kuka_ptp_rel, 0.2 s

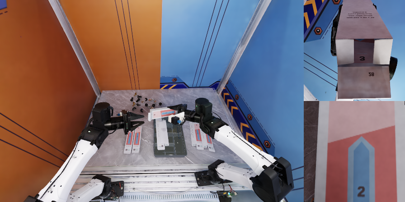R joints 21 63 48 -3 -34 -70, 294 -87 286, 53 81 -25, 54 -9 84, 48. L joints -22 61 58 -18 55 -103, 225 66 337, 20 -96 -22, 54 -8 84, 27. Camera -123 35 847, 67 -4 -74, -10 -99 -3

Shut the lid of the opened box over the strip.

R: GRIP(36.2)
L: PTP_REL {A1 -8.17, A2 -0.19, A3 1.39, A4 -0.07, A5 -10.52, A6 -2.75}
L: GRIP(26.2)
